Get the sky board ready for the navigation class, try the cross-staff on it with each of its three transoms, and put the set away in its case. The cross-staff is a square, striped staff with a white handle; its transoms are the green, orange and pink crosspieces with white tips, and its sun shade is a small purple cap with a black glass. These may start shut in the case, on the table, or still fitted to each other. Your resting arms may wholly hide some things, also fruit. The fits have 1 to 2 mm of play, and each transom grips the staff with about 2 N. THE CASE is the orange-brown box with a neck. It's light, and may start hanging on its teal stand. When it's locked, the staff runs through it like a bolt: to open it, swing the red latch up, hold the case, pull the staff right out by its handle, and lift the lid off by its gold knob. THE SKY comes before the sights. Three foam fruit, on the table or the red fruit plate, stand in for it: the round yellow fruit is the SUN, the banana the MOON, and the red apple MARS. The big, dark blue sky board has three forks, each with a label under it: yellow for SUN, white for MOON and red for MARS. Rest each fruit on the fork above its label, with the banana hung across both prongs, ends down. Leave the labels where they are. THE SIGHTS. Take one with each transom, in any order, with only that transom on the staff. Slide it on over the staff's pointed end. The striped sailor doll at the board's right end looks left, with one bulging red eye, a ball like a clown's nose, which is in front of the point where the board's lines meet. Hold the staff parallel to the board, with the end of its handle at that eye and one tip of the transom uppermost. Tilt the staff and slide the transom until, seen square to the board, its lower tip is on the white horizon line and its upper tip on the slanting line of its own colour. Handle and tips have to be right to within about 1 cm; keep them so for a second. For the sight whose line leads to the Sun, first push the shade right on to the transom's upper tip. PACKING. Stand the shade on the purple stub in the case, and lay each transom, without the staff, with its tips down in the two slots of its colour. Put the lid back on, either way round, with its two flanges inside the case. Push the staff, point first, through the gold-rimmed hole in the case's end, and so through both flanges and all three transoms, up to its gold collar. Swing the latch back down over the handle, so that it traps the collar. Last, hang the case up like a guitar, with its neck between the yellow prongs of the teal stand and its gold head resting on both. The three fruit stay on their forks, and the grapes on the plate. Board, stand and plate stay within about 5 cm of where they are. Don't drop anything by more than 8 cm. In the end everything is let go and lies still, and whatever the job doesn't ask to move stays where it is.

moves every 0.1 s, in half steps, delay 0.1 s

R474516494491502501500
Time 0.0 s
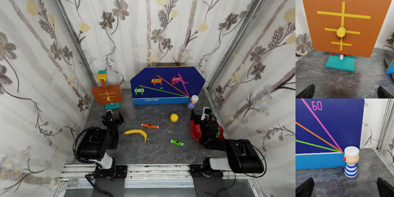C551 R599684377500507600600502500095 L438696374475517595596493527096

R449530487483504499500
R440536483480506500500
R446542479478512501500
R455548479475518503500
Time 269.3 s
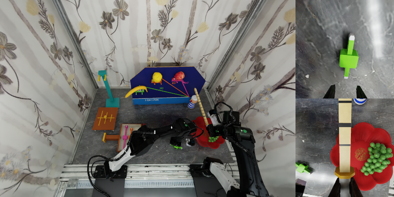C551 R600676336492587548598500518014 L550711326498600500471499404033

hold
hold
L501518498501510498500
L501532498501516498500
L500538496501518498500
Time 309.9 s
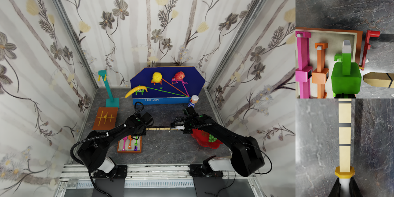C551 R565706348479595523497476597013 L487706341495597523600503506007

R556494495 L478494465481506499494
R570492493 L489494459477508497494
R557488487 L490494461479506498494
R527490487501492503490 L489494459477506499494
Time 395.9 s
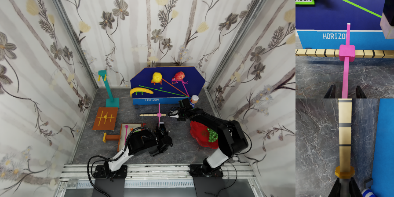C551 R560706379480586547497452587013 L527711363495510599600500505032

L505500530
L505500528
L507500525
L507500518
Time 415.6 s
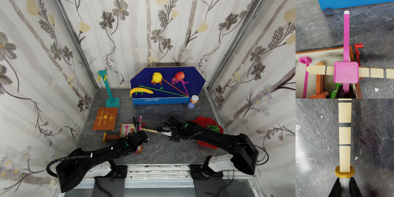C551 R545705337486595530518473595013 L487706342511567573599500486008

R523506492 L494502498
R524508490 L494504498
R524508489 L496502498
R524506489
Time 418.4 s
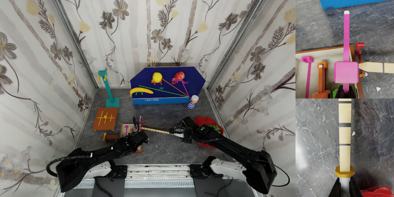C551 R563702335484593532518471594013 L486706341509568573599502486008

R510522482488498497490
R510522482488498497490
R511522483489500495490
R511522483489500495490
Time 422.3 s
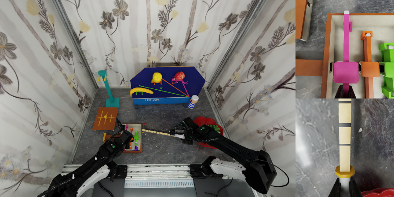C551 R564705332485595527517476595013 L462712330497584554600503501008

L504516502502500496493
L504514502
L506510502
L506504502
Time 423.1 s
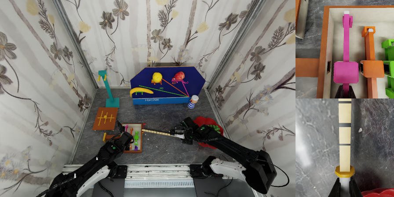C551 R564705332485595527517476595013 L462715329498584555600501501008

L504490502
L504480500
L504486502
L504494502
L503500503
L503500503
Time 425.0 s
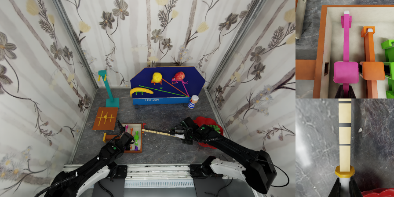C551 R564705332485595527517476595013 L463717330499583556600501501008

hold
hold
hold
L501510498
L499516497
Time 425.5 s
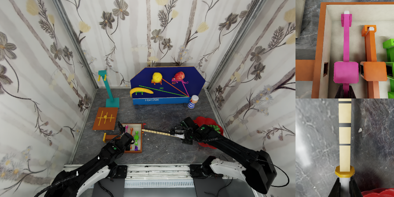C551 R564705332485595527517476595013 L463718330499583556600501501008

L499514497498500499515
L500508500498500499515
L502502501498502499512
hold
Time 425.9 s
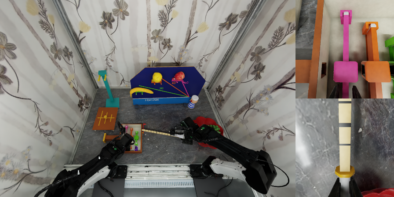C551 R564705332485595527517476595013 L463720329499583555600501501021

hold
hold
hold
hold
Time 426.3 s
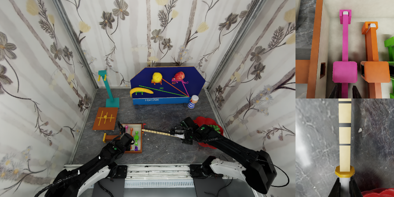C551 R564705332485595527517476595013 L463720329500584555600500501021

L500474500
L500448500
L500426500
L499412502
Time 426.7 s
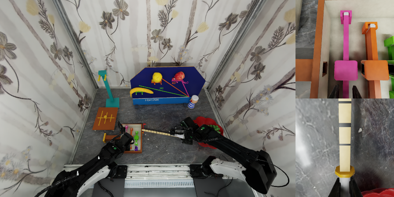C551 R564705332485595527517476595013 L463715330500583555600500501021

L496444494
L490478487493500506500
L489498485493500506500
L492498488
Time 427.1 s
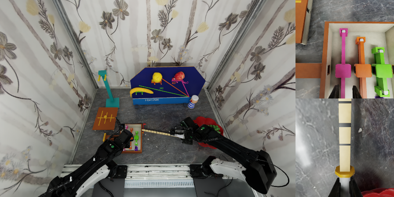C551 R564705332485595527517476595013 L463708330500583556600500500021

L496494494
L498494495
L499494497
L502492501
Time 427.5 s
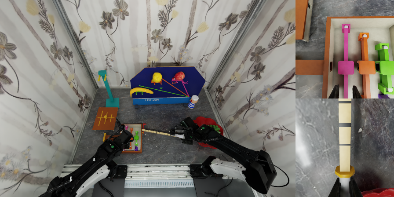C551 R564705332485595527517476595013 L463709329499584554600501501021

L501492503
L502492505
L501496503
hold
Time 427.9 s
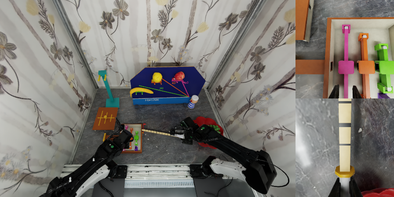C551 R564705332485595527517476595013 L463708329499584554600501501021

hold
hold
R515500506495494502490 L478496521494498504500
R528498512488488504490 L456492542488498508500
R536500513482484506490 L446488556486500507500
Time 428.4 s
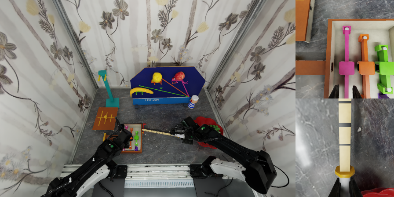C551 R566705333485595527518476595013 L461707330497584554600501503021

R533504505478474506490 L453490560484510506510
R530510495474468506490 L461490562485518505510
R527510492471468507490 L463488563488518502506
R527508492470466509490 L463486567491518501508
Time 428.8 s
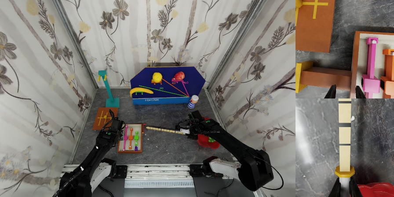C551 R574704338483597519514483598013 L449706339490590543599507509030

R528508490470466509490 L459486567490516498508
R527508487471468512490 L457488567490514498505
R513508479476474510490 L455488566491514496509
R498508473482480507490 L454490563491514496508
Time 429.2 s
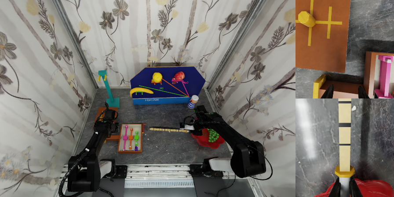C551 R581704342479597507504493600013 L439704351490593536599508506042

R490508468486486507490 L454492557489512495500
R487508469486490507490 L453494554488510493500
R487508473487492505490 L455496550488510493500
R489508474487494505490 L457498545489508491500
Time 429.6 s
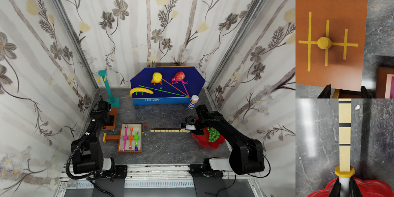C551 R581704341478597505500494600013 L431701361491594533600508505045

R492508477488496504490 L473502528490508492500
R494508484492498503490 L481504520491508490500
R496506490495498502490 L485506515491508490500
R497504492 L482506516491506490500
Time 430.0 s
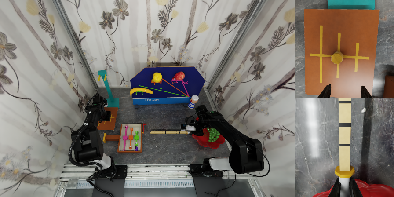C551 R580704339476597501498498600013 L424700367493595530600506504045

R499504493 L485506515493504491500
R500504496 L490506509495504491500
R502504496 L495508507495504491500
R502504496 L495508507494504493500
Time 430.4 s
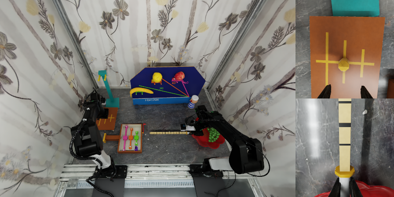C551 R580704339475597500497499600013 L420699371495596528600504503045

R502504496 L494508508494504493500
L492508508494504493500
L494508504495502491500
L498510499497502492500
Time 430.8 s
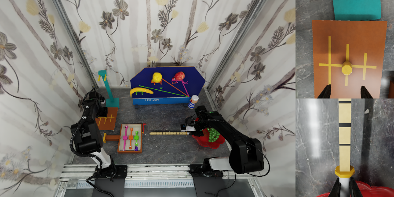C551 R580705338475597500497500600013 L418699373495596527600504503045

L504510495497502492500
L504512495496504494500
L505512493496504494500
L504512495496502494500
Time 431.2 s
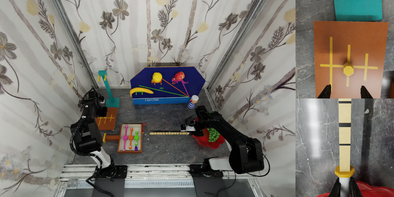C551 R580705338475597500497500600013 L418699373496596527600503502045

L504510495498502495500
L503506497
L503504499
L503504499
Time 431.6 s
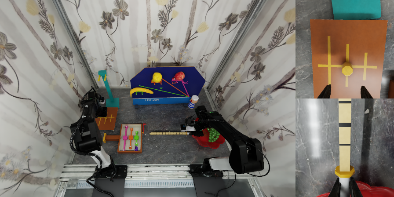C551 R580705338475597500497500600013 L419700373499596526600501501045

L501504498
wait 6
L500522504
L501538509
L501548513497500501500
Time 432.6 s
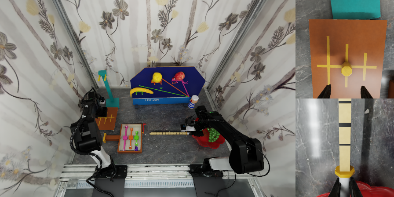C551 R580705338475597500497500600013 L419701373499597526600501501045

L500534515
L499524519
L497518518505498504500
L498520514505498504500
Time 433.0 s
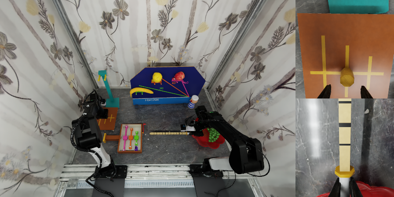C551 R580705338475597500497500600013 L419707374500597524600500501045

L499520513
L499518513
L498516514
L499518513
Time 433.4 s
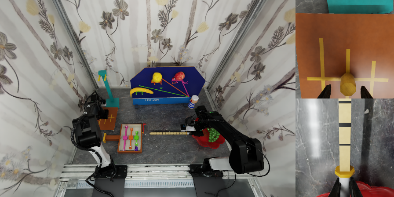C551 R580705338475597500497500600013 L418711375500597524600500501045

L500514511
L501508509
L501502509
L501500507
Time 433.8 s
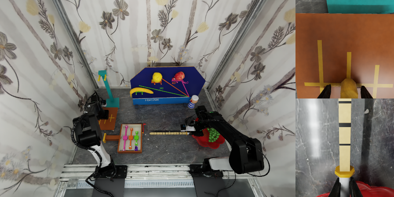C551 R580705338475597500497500600013 L418713375500597525600500501045

L502502505
L502502505
L503502503
hold
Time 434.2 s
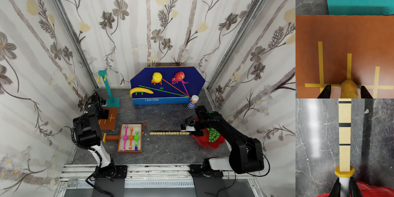C551 R580705338475597500497500600013 L418713376499597525600501501045

hold
hold
hold
hold
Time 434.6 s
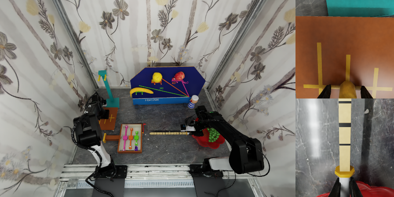C551 R580705338475597500497500600013 L418713376499597526600501502045

L500498500500500500460
L500498500500500500460
L500498500500500500475
L500500500500500500480
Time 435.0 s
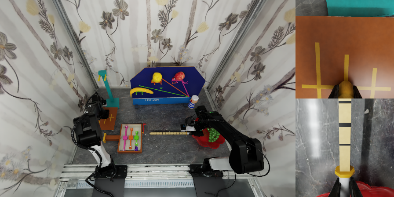C551 R580705338475597500497500600013 L418713376499597526600501502022

L500500500500500500479
L500498500500500500479
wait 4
L507466494
L514432486
L540406462
L562384441
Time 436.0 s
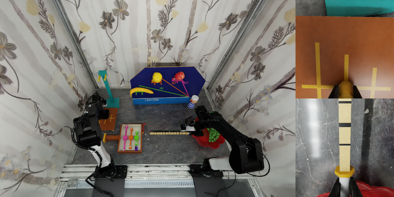C551 R580705338475597500497500600013 L420710374499597522600501502022

L569388434
L565416428
L559448423494496498490
L538476440493494497490
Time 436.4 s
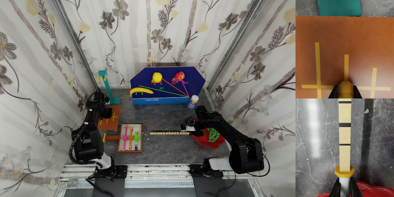C551 R580705338475597500497500600013 L432694366499596528600501500022

L538478440494494498490
L543472440
L555466432
L541468448
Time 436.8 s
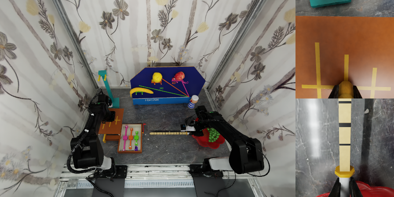C551 R580705338475597500497500600013 L438692359499597525600501500022

L538476445
L541486439497494501490
L554488427497494501490
L538486445
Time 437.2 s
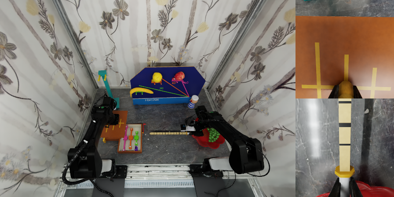C551 R580705338475597500497500600013 L447688351499597526600501500022

L536488446500492500490
L537496442497492501490
L549502430497492501490
L536500446500492500490
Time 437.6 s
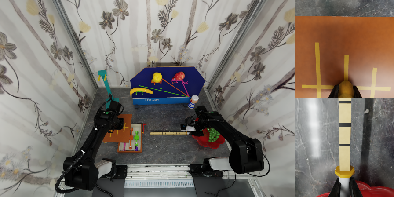C551 R580705338475597500497500600013 L456687343500597526600500499022

L531504448500488500490
L533510447499488502490
L541516439499490502490
L529512451501490503490
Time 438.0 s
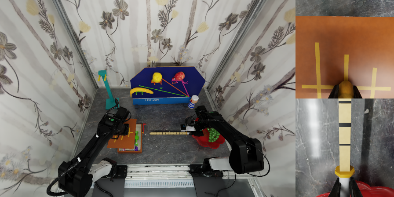C551 R580705338475597500497500600013 L466689333501597525600500497022

L518512462501486503490
L512514470503486503490
L512516470501490503490
L510514476504490502490
